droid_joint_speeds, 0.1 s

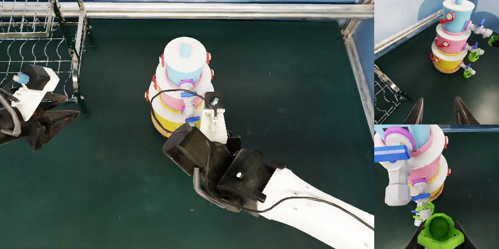R joints 55 83 66 -42 37 43, 287 -81 203, 74 -2 -68, -1 -100 2, 35. L joints 2 69 58 -30 47 33, 324 196 256, 54 -70 -47, -79 -61 0, 40. Camera -4 4 866, 43 -6 -90, -3 -100 5

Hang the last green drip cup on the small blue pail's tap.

[0.05, 0.08, 0.08, 0.10, -0.03, -0.12, 0.79, 0.00, 0.00, 0.00, 0.00, 0.00, 0.00, 0.56]
